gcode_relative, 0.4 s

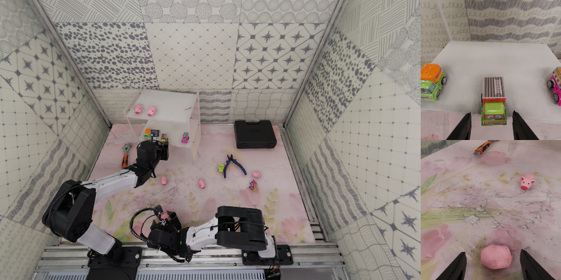R 136 133 59, 70 49 -52, 56 -83 -3, 62. L 447 155 185, 93 -10 -35, -12 -99 -1, 48. Camera -119 -69 903, 63 -1 -77, -1 -100 1

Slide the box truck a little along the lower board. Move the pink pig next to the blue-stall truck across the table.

T1 G91 G1 X7.6 Y2.9 Z-21.9 A-0.5 B-0.1 C-0.1 S63.1
T2 G91 G1 X4.4 Y-1.4 Z-7.4 A0.4 B0.6 C-0.1 S46.4
